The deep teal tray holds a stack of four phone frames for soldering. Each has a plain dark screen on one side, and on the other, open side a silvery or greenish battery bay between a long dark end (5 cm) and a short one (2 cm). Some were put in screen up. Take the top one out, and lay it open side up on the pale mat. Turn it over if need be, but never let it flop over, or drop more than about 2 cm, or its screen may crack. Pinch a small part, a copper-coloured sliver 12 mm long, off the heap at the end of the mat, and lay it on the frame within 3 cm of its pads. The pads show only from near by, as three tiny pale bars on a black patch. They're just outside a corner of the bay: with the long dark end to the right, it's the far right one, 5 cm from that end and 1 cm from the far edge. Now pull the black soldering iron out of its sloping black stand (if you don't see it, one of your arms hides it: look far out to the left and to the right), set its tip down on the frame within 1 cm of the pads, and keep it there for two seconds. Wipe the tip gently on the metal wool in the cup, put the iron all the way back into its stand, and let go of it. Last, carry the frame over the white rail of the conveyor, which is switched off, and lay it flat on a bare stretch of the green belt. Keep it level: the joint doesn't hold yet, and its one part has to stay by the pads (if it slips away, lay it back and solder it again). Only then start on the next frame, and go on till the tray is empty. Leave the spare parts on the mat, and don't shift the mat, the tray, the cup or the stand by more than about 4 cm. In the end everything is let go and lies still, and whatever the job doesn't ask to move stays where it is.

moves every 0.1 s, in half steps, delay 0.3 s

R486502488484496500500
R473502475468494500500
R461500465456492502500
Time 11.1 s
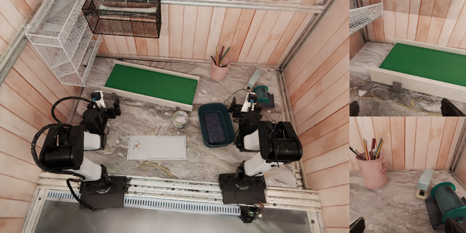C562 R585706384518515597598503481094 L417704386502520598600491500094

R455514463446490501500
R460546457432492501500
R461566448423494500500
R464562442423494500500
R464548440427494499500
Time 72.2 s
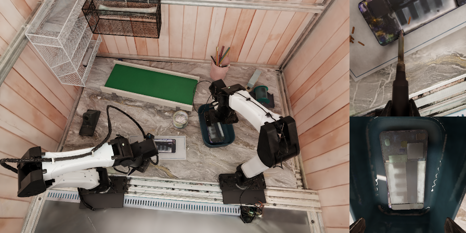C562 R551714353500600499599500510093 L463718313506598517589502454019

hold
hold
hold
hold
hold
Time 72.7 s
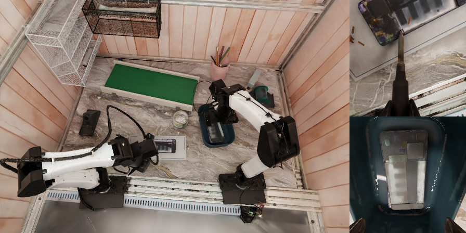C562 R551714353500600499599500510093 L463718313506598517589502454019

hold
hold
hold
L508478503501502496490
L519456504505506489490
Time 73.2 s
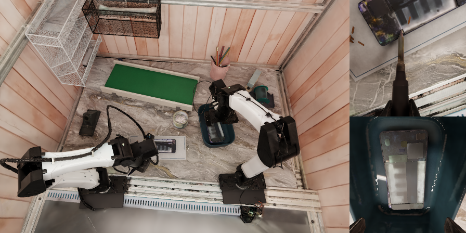C562 R551714353500600499599500510093 L463718313506598517589502454019

L531428518503510490490
L540406533503514490490
L549418554500514496490
L545448567497514504490
L539472568493516511490
L543476567493518509490
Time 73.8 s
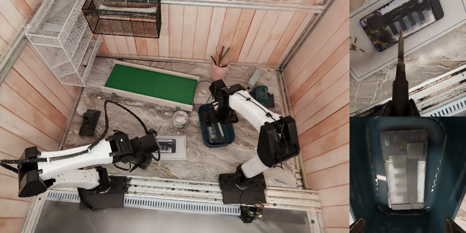C562 R551714353500600499599500510093 L468708316512598518588499452019

L547468569495520505490
L549466570496518502490
L549468572494518503490
L547470571495518505490
L547470571495518505490
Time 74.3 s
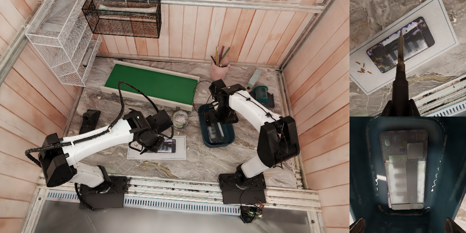C562 R551714353500600499599500510093 L478704330506599513585502447019

L545472569495518505490
L543472569495518505490
L539474566495516505490
L526480549495514505490
L519492538494512503490
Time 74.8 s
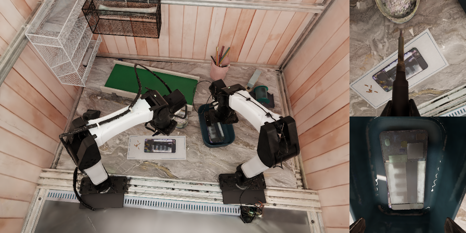C562 R551714353500600499599500510093 L490699345504599510581503441019

L514502531496510502490
L514506531496508502490
L514508531498506500490
L509502525
L502504516
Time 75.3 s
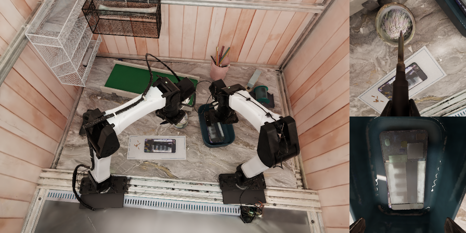C562 R551714353500600499599500510093 L497698354503600508577503436019

L500504512
L499510510
L495516507498502500490
L495518507
L497514508
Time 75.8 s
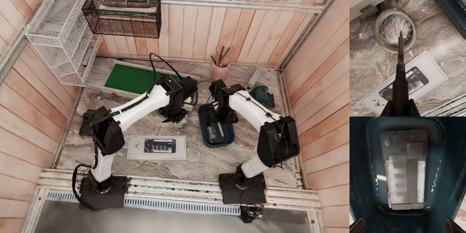C562 R551714353500600499599500510093 L498700356501600507576504435019

L499508510
L501502512
L501498512
L501498512
L499498510
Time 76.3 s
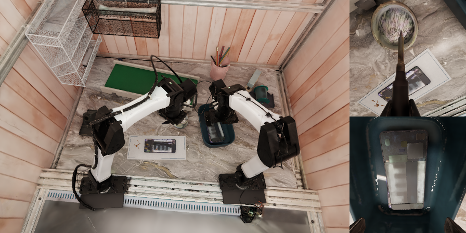C562 R551714353500600499599500510093 L497703355500600506576504435019

L499498510
L501498506
hold
hold
hold
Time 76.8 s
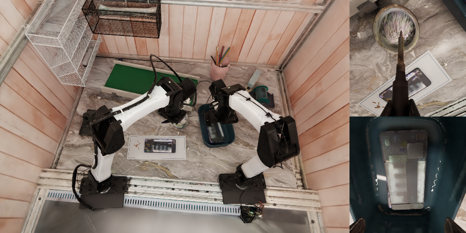C562 R551714353500600499599500510093 L497703356501600506576503435019

L504508500
L506518497502500498490
L500524496
L493524493
L492510499
L491500505
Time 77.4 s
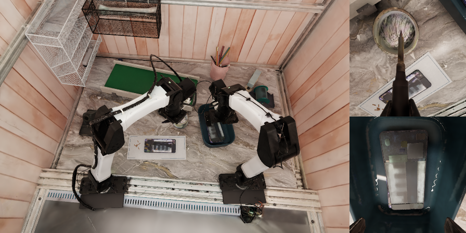C562 R551714353500600499599500510093 L498705357501600506575503434019

L485500510
L481500512
L481502510
L483504506
L486506502
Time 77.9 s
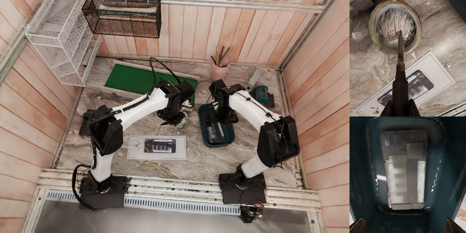C562 R551714353500600499599500510093 L497708356503600505575501434019

L490506497502496504490
L493506495503496506490
L495508491503496506490
L495508491503498506490
L493508493503496506490
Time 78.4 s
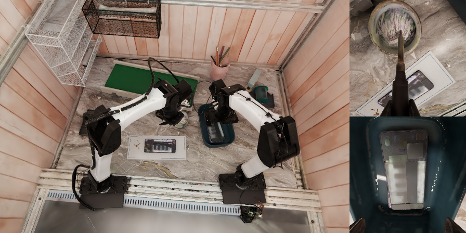C562 R551714353500600499599500510093 L496708356504600505574500433019

L491508495501496506490
L491508495501496506490
L491508495501496506490
L491508495503496506490
L491508495501496506490
L491506495501496506490
L494506499
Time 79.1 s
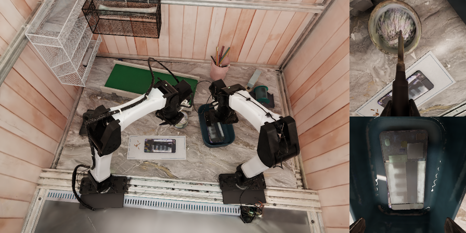C562 R551714353500600499599500510093 L496708356505600505575500433019

L494506499
L494506499
L492506501
L494504501
L494504499
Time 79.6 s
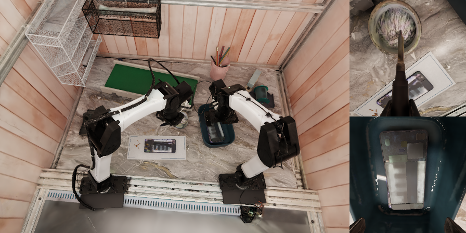C562 R551714353500600499599500510093 L496708356504600506576501434019

L496504497
L496504497
L496504497
L496504497
L496504497
L496504497
L496504499
L496504499
L496504499
L496504499
L496476499502500498490
L496446499503500496490
L504420501503502496490
L513394506505502493490
L530420512505502489490
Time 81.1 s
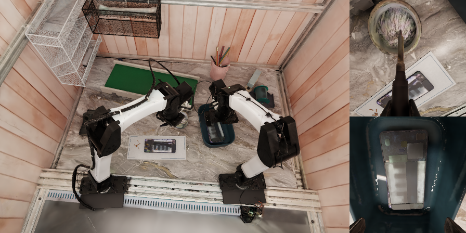C562 R551714353500600499599500510093 L496708355503600507575502434019

L529462506503502490490
L520498498499502494490
L522502501501502492490
L525496505504502487490
L527490507506500483490
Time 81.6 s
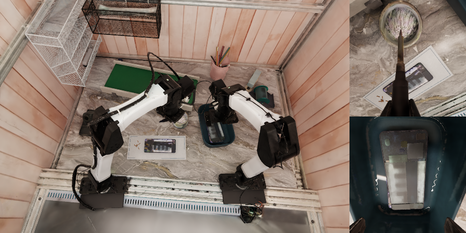C562 R551714353500600499599500510093 L495701356498600505575505434019

L529490508508500481490
L534488512508500481490
L536484514509502479490
L538480515511502478490
L536478514509502479490
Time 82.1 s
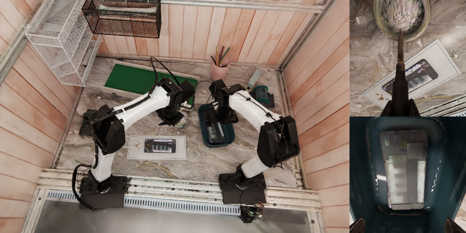C562 R551714353500600499599500510093 L492706354492600501575507434019

L536474514509502479490
L534470512509502479490
L534470512509502479490
L534470512509502479490
L532470510508502481490
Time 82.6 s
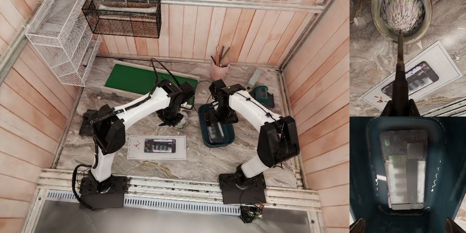C562 R551714353500600499599500510093 L493708354493600502575506435019

L527470509508502483490
L525470509508502483490
L523472507506502485490
L517480506505502491490
L506494499
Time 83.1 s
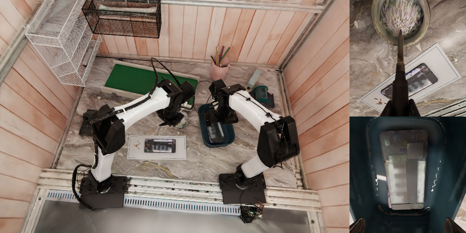C562 R551714353500600499599500510093 L494707355495600503576505435019

L495504495
L491508495497500504490
L491508495497500504490
L491508495
L492508497
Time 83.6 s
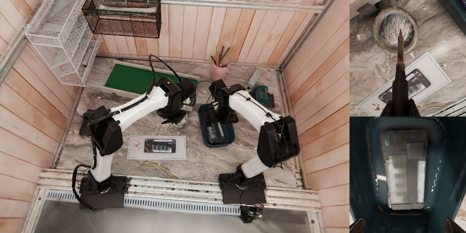C562 R551714353500600499599500510093 L498703356503600507575503434019

L494508497
L494508497
L494508497
L494506499
L496506499
L498504500
L500504500
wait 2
L504512500
L508522499
L504526501
L500526504
L499520508
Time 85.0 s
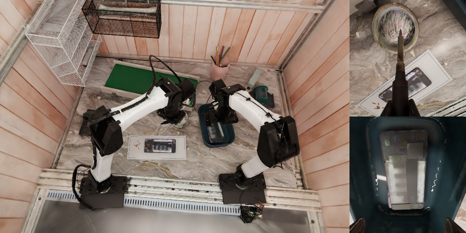C562 R551714353500600499599500510093 L497704355501600506575503434019

L496514513
L496508517
L492508517
L492510517
L492512515
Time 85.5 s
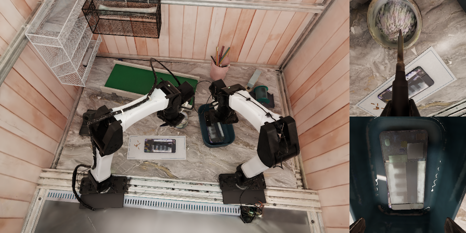C562 R551714353500600499599500510093 L495708354500600504575503434019

L497512508
L500512504
L502514500
L506516497
L506514497
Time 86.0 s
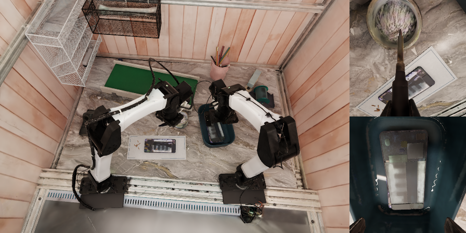C562 R551714353500600499599500510093 L495708355502600504574502433019

L502514502
L502514502
L502514502
L502514502
L502514502
L502514502
L502512502
L502512504
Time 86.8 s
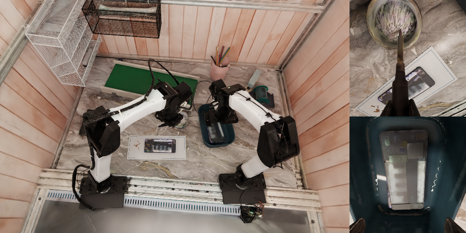C562 R551714353500600499599500510093 L495708354502600505574502433019

L500512504
L500512504
L500512504
L500512504
L500512504
L503484506504498498490
L505454507507498493490
L508420513509498491490
L513388521512498486490
L481396512513494488490
L441430493507490493490
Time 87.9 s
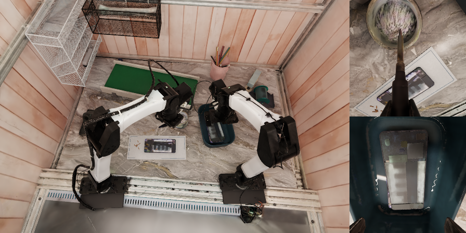C562 R551714353500600499599500510093 L495708354503600506575502434019

L406458476502488500490
L396462477504484500490
L403462484509484495490
L409468485509486495490
L435470494511490493490
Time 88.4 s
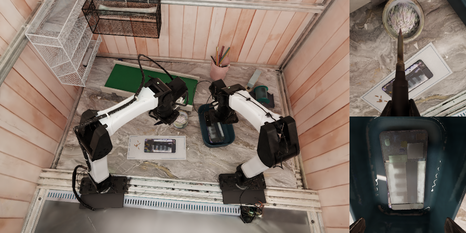C562 R551714353500600499599500510093 L489699353505600508578501437019

L437472498511492493490
L433474496511492493490
L418476490511490493490
L437472494511494493490
L439474494511496495490
